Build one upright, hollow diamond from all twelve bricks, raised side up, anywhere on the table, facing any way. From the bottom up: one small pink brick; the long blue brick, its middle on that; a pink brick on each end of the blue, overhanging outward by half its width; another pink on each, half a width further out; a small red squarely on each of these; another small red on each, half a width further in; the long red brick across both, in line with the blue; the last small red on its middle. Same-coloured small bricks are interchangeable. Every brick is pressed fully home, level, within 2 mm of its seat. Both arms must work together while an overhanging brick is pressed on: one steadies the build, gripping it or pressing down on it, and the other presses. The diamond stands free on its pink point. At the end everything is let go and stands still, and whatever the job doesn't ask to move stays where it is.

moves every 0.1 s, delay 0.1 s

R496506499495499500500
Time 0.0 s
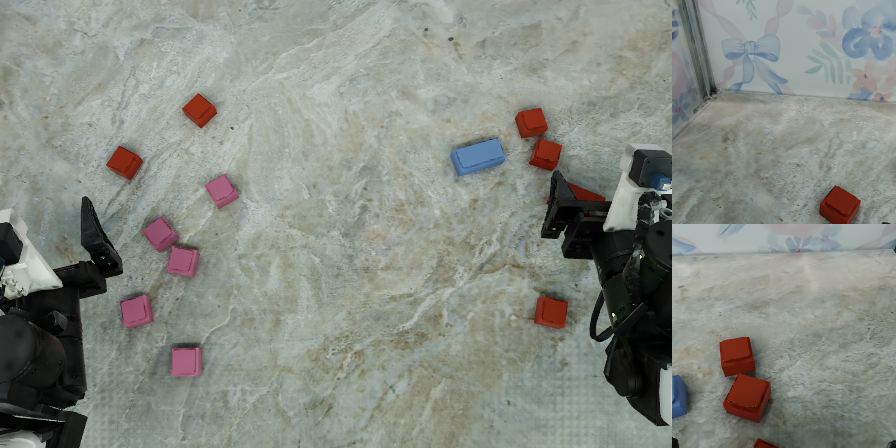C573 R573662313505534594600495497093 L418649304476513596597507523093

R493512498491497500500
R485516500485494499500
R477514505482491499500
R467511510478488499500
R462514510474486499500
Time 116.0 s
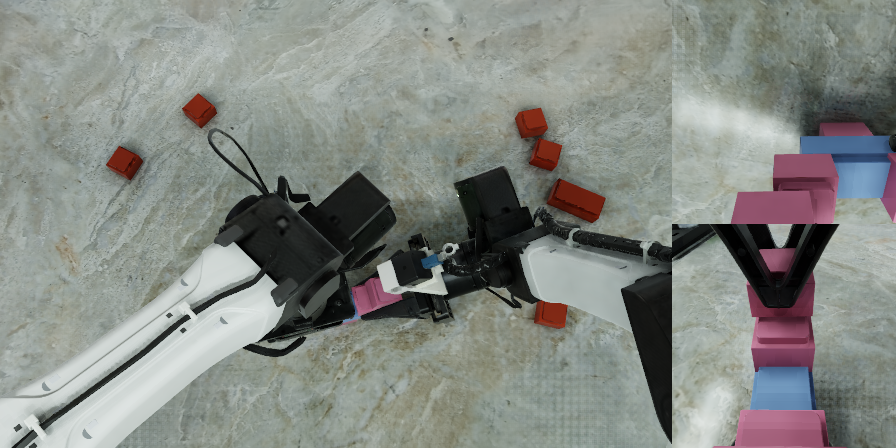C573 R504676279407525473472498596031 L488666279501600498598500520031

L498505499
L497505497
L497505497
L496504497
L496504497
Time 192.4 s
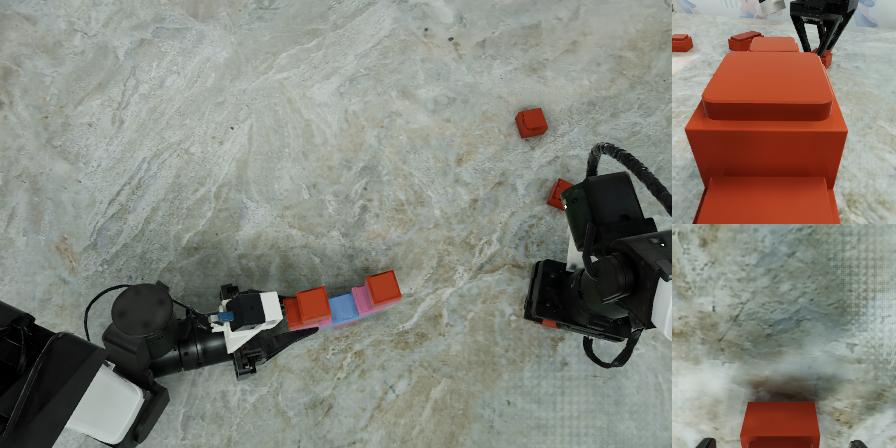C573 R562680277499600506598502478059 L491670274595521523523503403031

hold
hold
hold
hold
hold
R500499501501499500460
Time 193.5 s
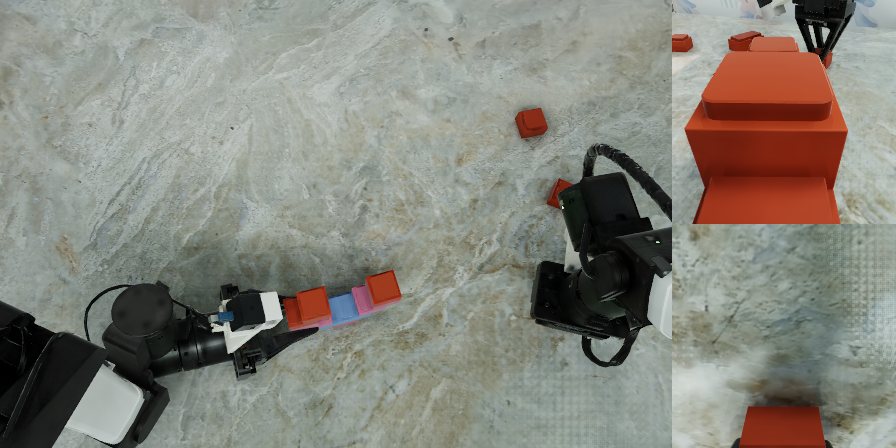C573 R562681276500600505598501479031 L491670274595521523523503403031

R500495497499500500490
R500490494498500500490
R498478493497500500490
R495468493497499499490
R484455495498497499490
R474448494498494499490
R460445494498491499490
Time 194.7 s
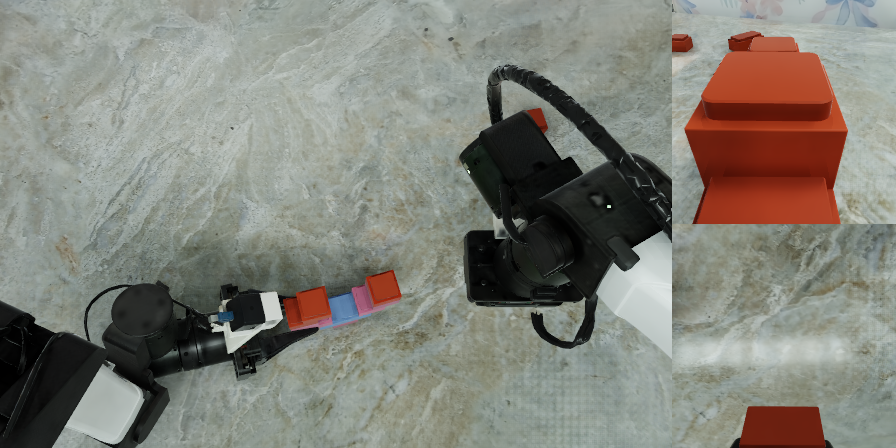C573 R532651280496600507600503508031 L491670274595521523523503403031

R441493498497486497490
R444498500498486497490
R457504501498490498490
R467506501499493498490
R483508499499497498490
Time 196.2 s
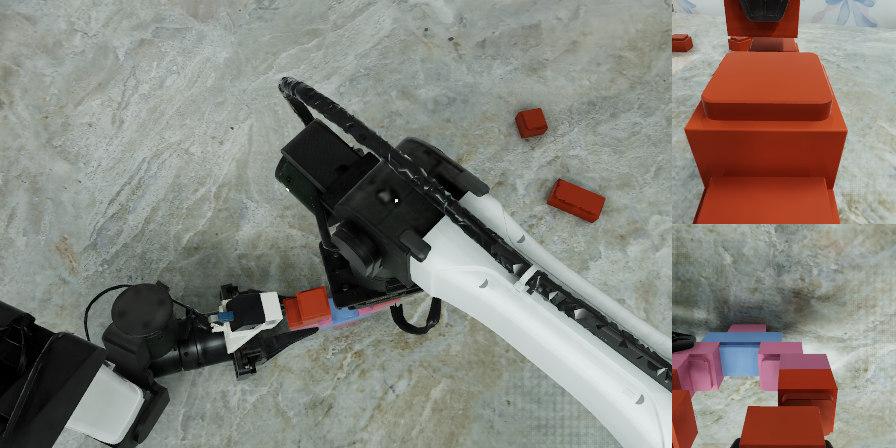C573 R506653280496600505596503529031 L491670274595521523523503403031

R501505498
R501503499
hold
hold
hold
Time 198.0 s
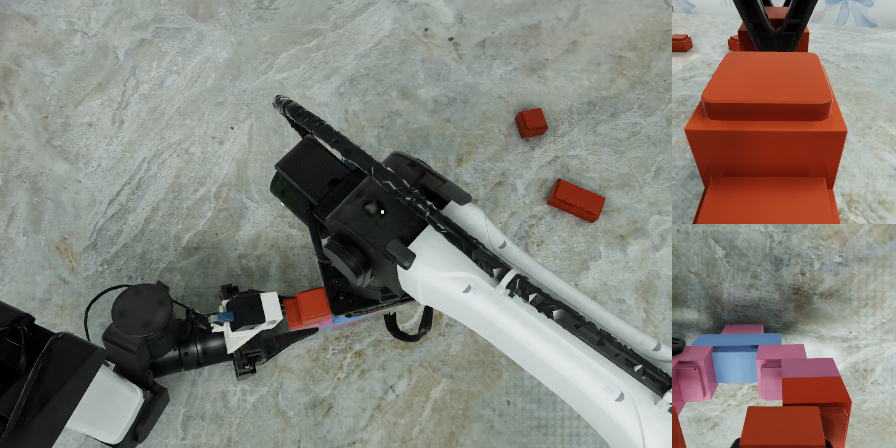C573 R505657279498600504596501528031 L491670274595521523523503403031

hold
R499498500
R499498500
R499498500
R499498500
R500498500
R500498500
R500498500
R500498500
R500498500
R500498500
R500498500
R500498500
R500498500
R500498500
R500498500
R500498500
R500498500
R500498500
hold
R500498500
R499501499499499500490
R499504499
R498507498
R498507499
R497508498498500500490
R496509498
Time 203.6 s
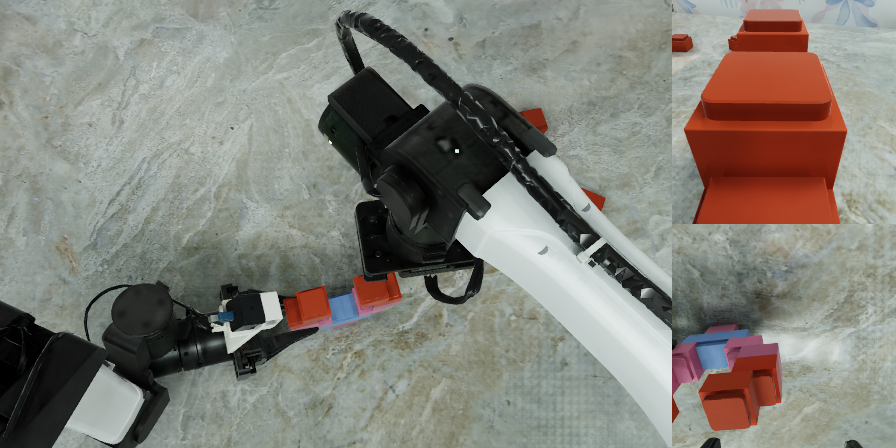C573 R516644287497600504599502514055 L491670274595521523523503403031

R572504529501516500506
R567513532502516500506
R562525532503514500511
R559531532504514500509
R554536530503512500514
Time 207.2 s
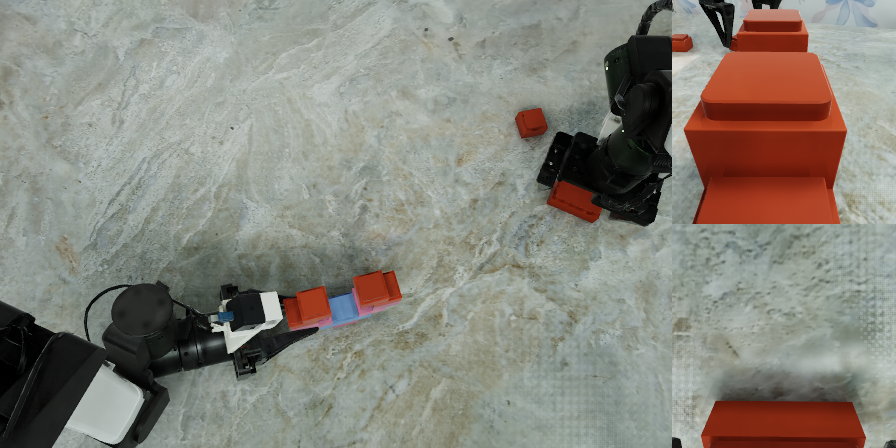C573 R574680313500600506592502461091 L491670274595521523523503403031

hold
hold
hold
hold
R500501499499500500460
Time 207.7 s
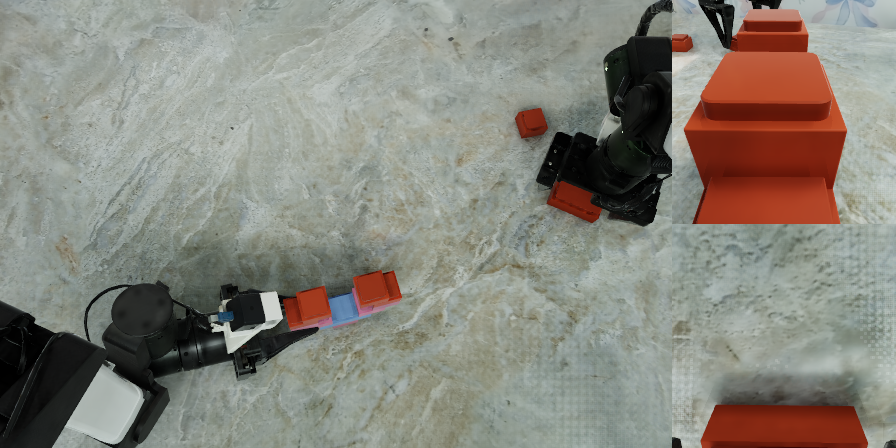C573 R574680313500600506592502461091 L491670274595521523523503403031

R500501499499500500460
R500500500499500500460
R500500500499501500460
R500500500499500500460
R500500500500500500460
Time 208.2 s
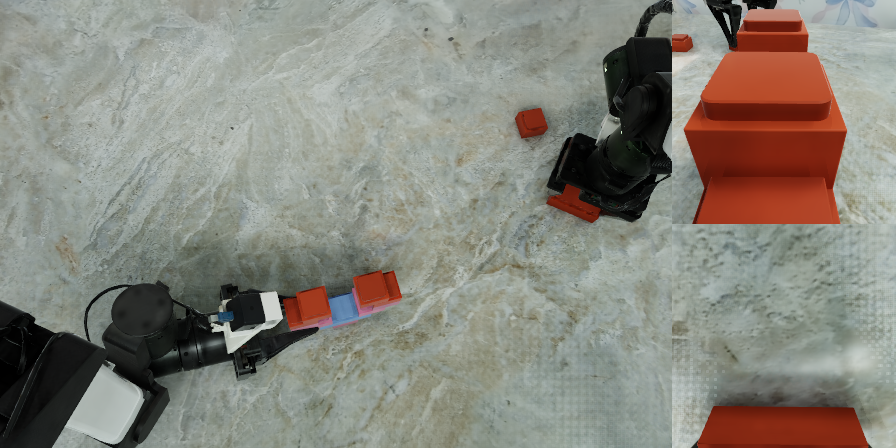C573 R574681313500600506592502461063 L491670274595521523523503403031

R500495497498500500490
R499490494
R496477491497499500490
R493465490497498500490
R483448487498495500490
R473436484500492500490
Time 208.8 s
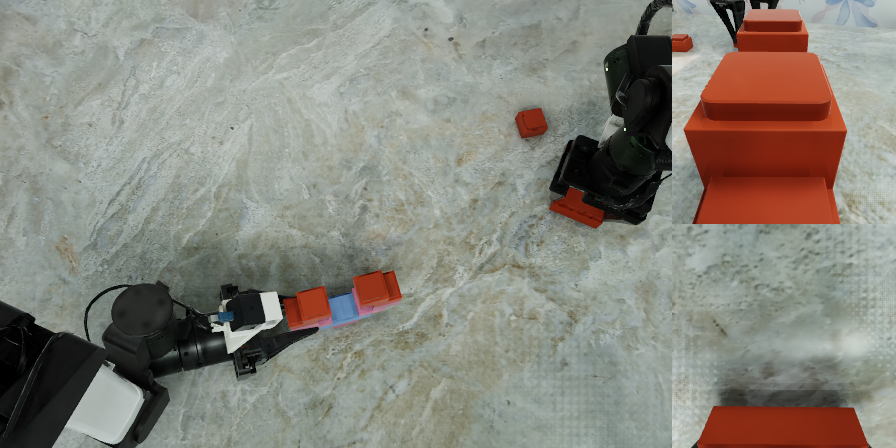C573 R574678311500600500592500461063 L491670274595521523523503403031

R458427476502488500490
R449422471503485500490
R445423468503484500490
R445426467502484500490
R444438467502485500490
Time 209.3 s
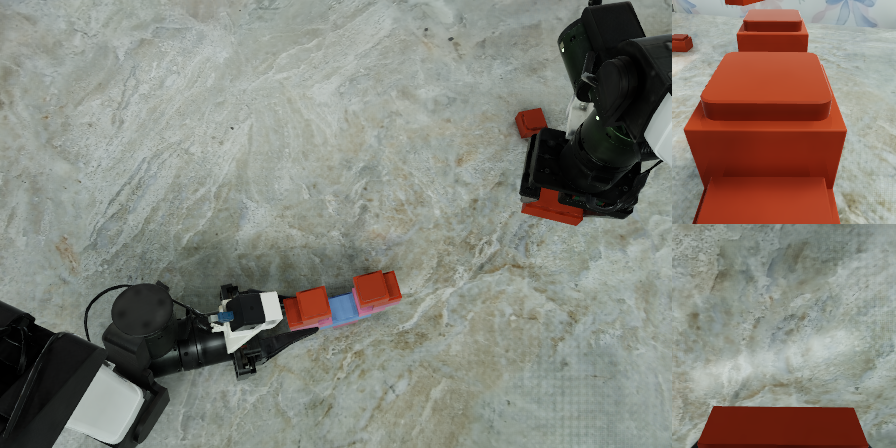C573 R555655303500600501598500480063 L491670274595521523523503403031

R443446467503486500490
R438461466503486501490
R435471468504487501490
R432483468504486502490
R430491470504486502490
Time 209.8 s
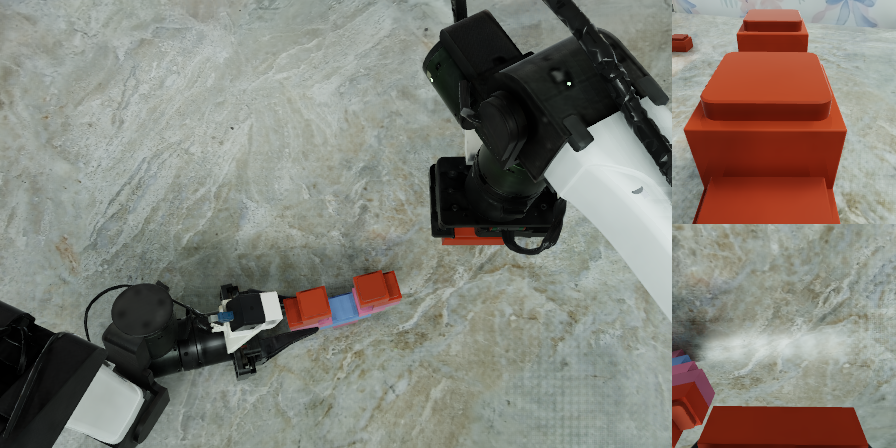C573 R528643291499600502600501506063 L491670274595521523523503403031

R433498473503487501490
R435503476503488501490
R448506482502491501490
R460506487503494501490
R475504496504498502490
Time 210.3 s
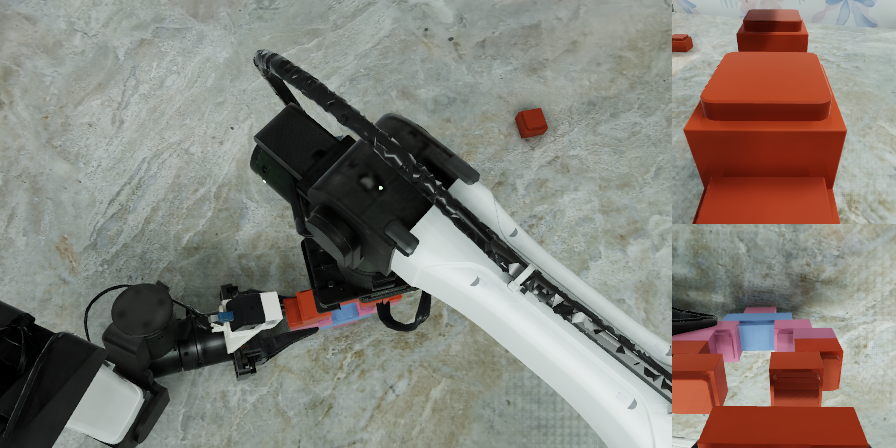C573 R500646277499600502595501530063 L491670274595521523523503403031

R484503501504500503490
R492502504504501503490
R496503503503501502490
R498504501
R499502500
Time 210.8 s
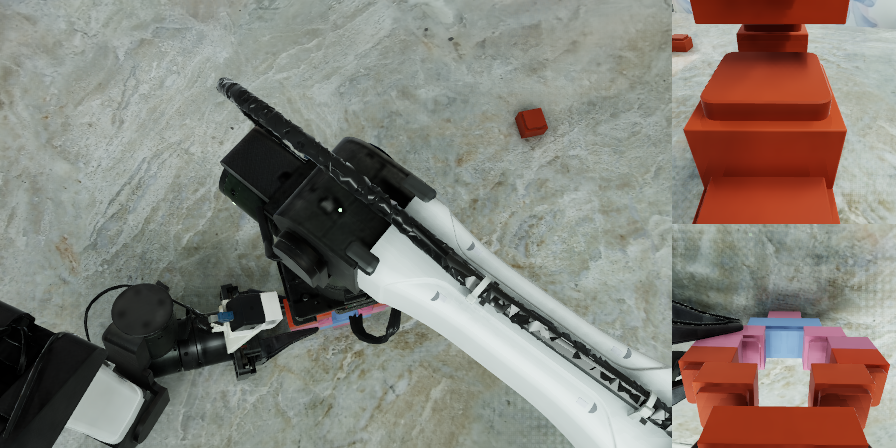C573 R497649277498600503595501531063 L491670274595521523523503403031

hold
R499498501
R498496501502501502490
R499495501502501502490
R499495501502501502490
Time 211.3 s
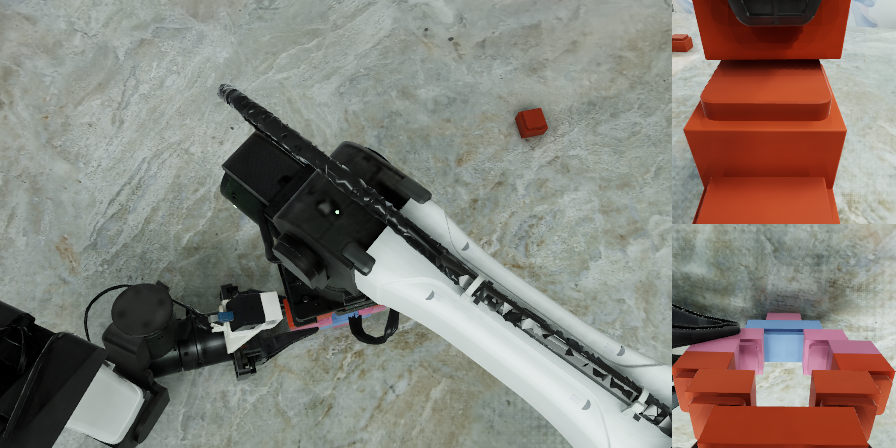C573 R497650277498600503595501531063 L491670274595521523523503403031

R499495501502501502490
R499495500
R499495500
R500494500
R500494500
R500494499
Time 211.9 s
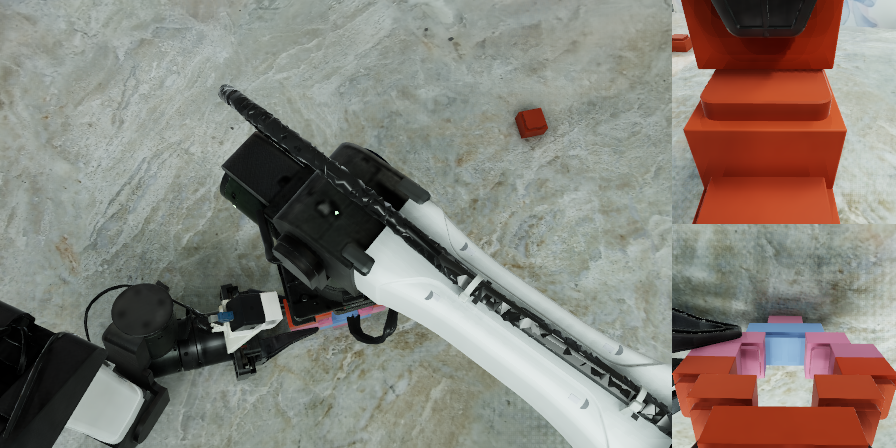C573 R497650278498600503595501530063 L491670274595521523523503403031

R500494499
R500496500
hold
hold
hold
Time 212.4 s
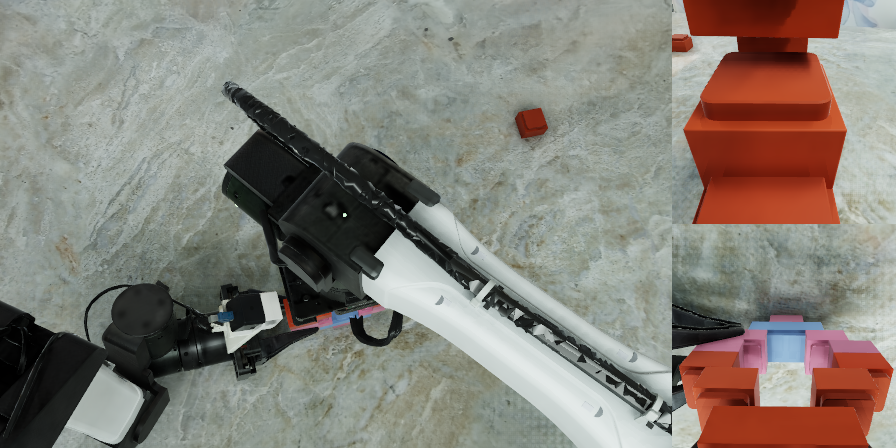C573 R497649278496600505596502530063 L491670274595521523523503403031

R500503499500501499490
R500506499
R500506499
R500504499
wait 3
R499503500
R499505500
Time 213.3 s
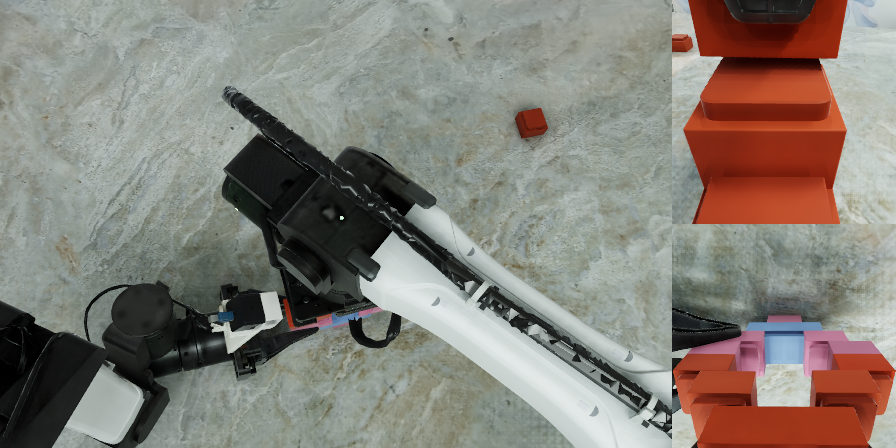C573 R497650277497600505596502529063 L491670274595521523523503403031

R499504500
R499502501
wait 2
R500503500
R501505499499500499490
R501507498498500498490
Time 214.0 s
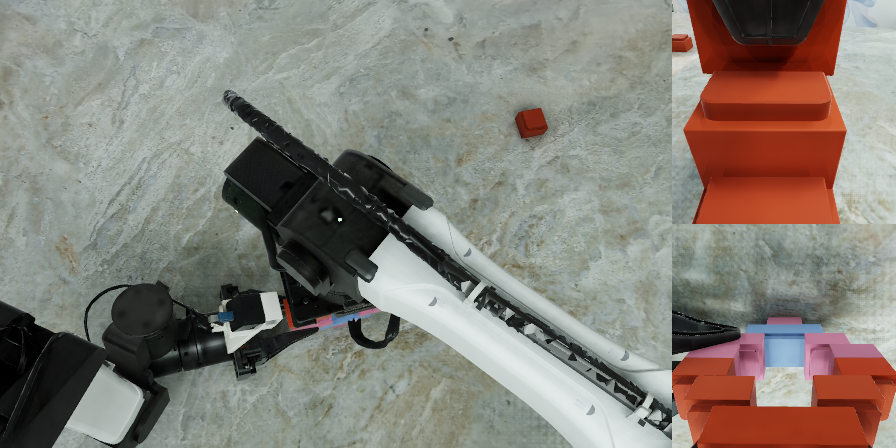C573 R497651277497600505596501529063 L491670274595521523523503403031

R501509498498500497490
R502512497497500497490
R502514497497500496490
R502514497496500497490
R502514497497500497490
R502514497497500497490
R502513497497500497490
R502511497497500497490
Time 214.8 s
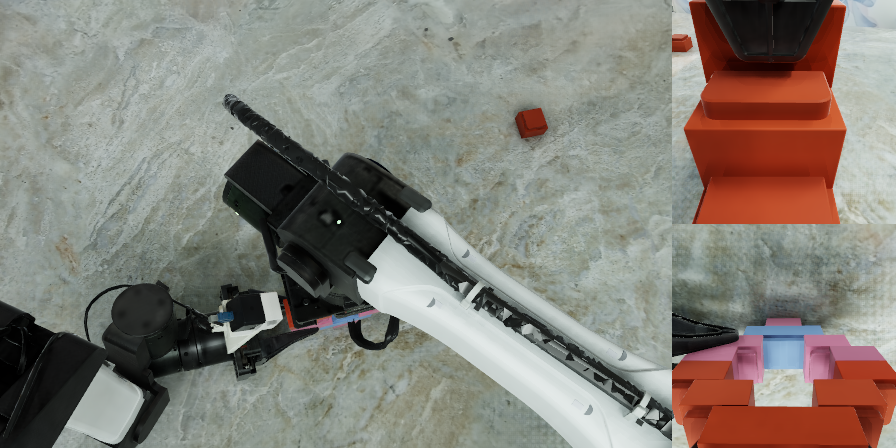C573 R497652277498600505596501529063 L491670274595521523523503403031

R502511497497500497490
R502510498497500497490
R502510498497500497490
R501504499498500498490
R500499500500500500490
R500499500500500500517
R500499500500500500517
R500499500500500500516
R499497501
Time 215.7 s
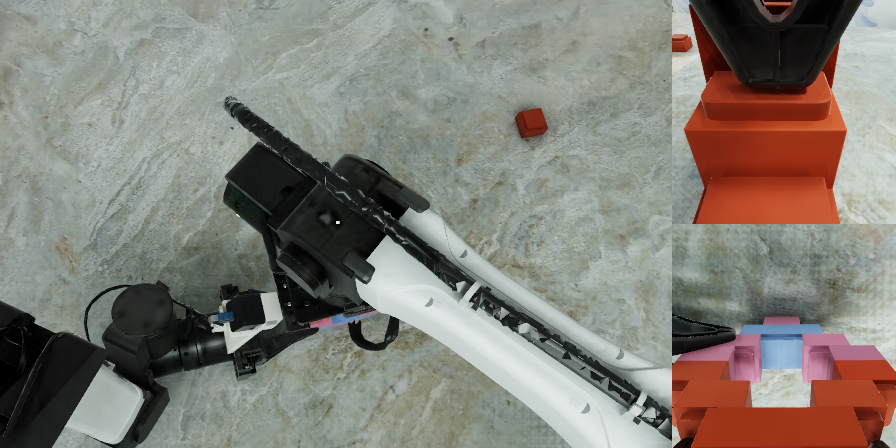C573 R498653277498600504596500529078 L491670274595521523523503403031

R498496501
R498496501
R499490501502500502500
R499485500503500503500
R501472502505499505500
R503459504507498508500
R513450515509497509500
R523445525511497511500
R539458540510497508500
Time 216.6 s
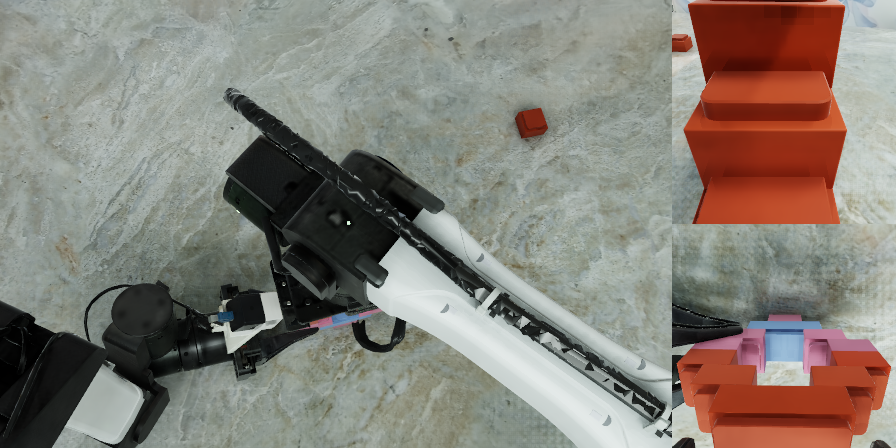C573 R498647278495600507595503530078 L491670274595521523523502403031

R552474551508498506500
R557493556507497503500
R556504557507496502500
R554516556506495502494
R553526556505495501494
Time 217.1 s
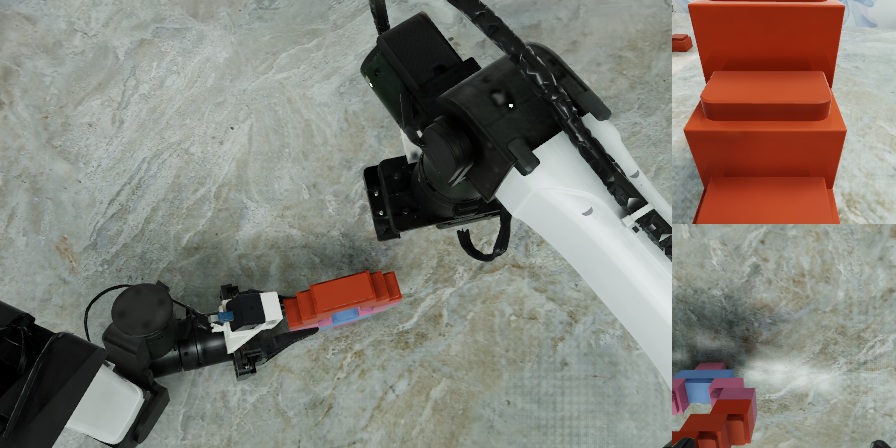C573 R523643301492599515597504525077 L491670274595521523523502403031

R552534556504495500493
R551539556503495500500
R549537553503496500495
R548533552503496500500
R543525551505496501500
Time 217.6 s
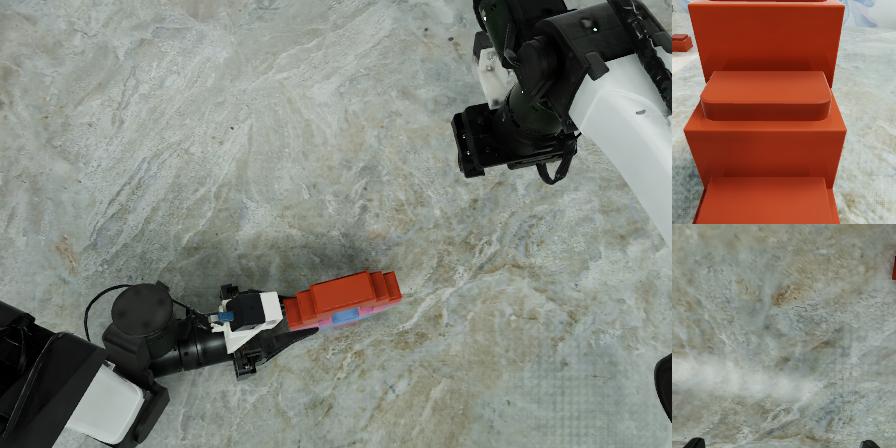C573 R546660320496599512597501523068 L491670274595521523523502403031

R540519550506497502500
R534515543506497502495
R530513538505497501495
R522511530505497501500
R518509525504498502500
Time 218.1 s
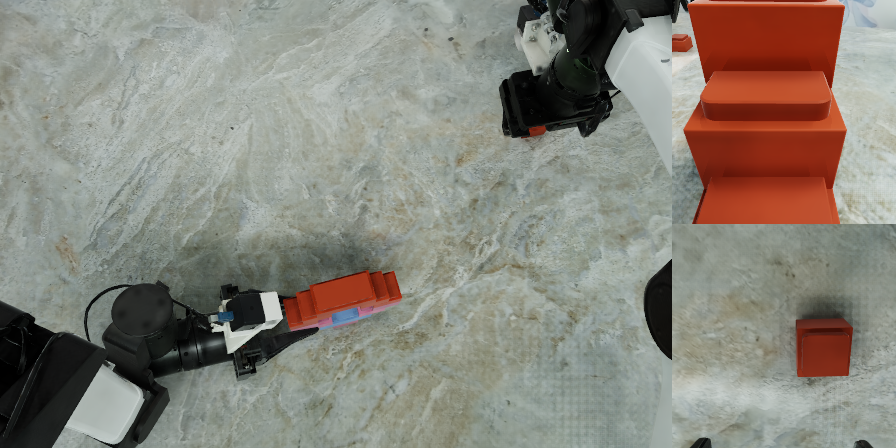C573 R559668334497599514597500522064 L491670274595521523523502403031

R512507518503498502500
R509505515503499502500
R505502510503499502500
R503500508503498502500
R502498507503498502500
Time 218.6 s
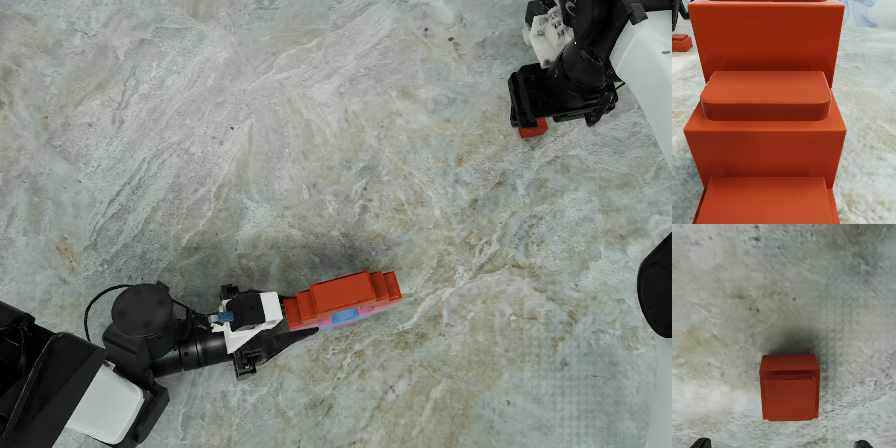C573 R562672338497599515597500522064 L491670274595521523523502403031

R502498507503499502500
R502498507503499502500
R502498507503499502500
R502498506503499502500
R501498505
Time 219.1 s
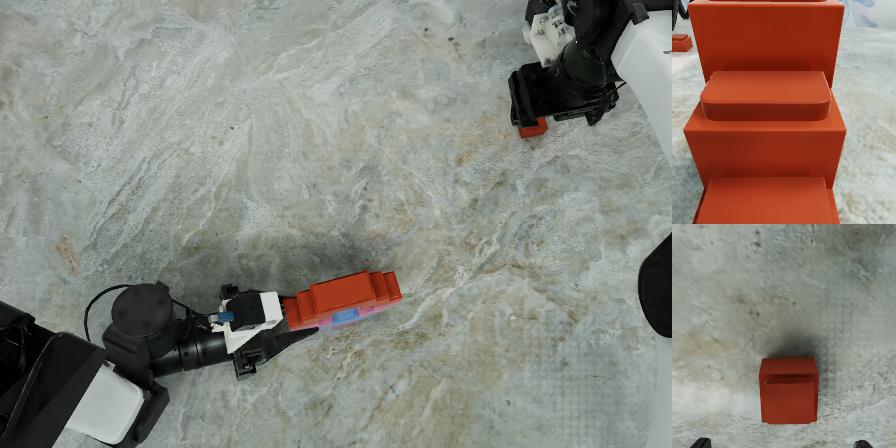C573 R563672339496599516597500523064 L491670274595521523523502403031

R500498503
hold
hold
hold
hold
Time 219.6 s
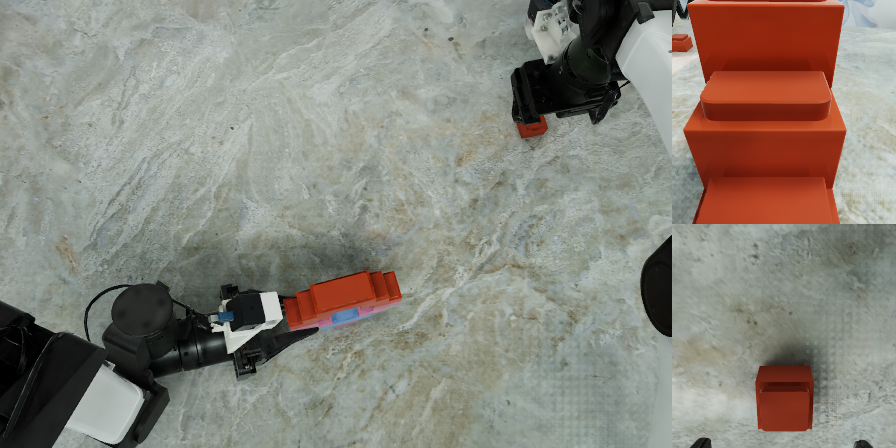C573 R563672340495598517597501524064 L491670274595521523523502403031

R500502501
R500506503501500500500
R500511504
R499517503
R500522500
R500523499
R500522499498499500500
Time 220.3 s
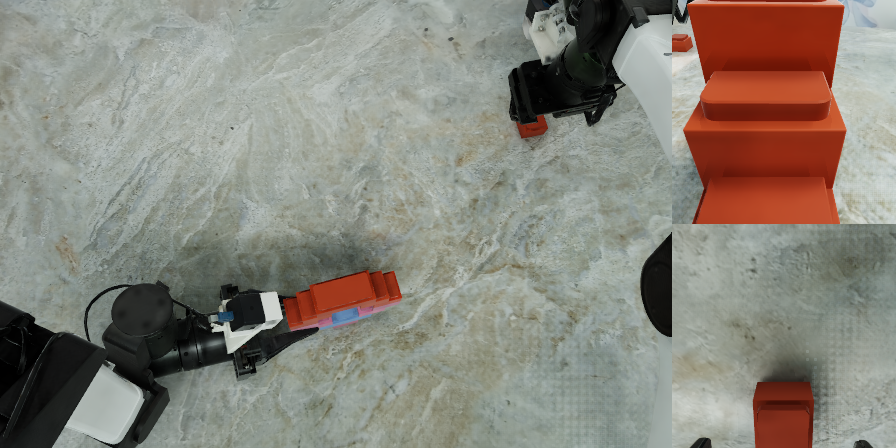C573 R563675341494598519597501524064 L491670274595521523523502403031

R500520499
R500518497
R500517496497500499500
R500514496497500499500
R500511497
